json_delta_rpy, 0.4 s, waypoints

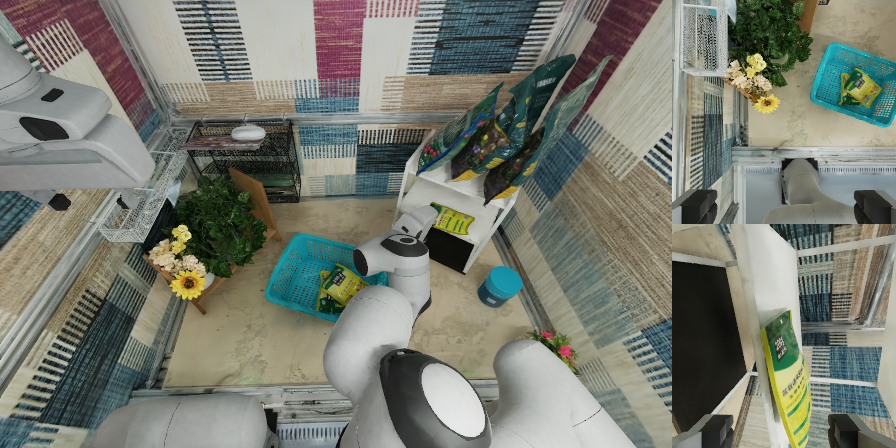R 486 -227 210, 54 -79 -29, 17 -23 96, 53. L 239 373 623, 0 0 -100, -1 -100 0, 78. Camera -32 55 889, 63 -1 -77, -3 -100 -2

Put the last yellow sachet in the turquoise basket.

{"right": {"position": {"x": 29.5, "y": -52.7, "z": -16.7}, "rotation": {"roll": 0.1, "pitch": -0.1, "yaw": -0.1}, "grip": 0.71}, "left": {"rotation": {"roll": -0.1, "pitch": 0.0, "yaw": 0.1}}}
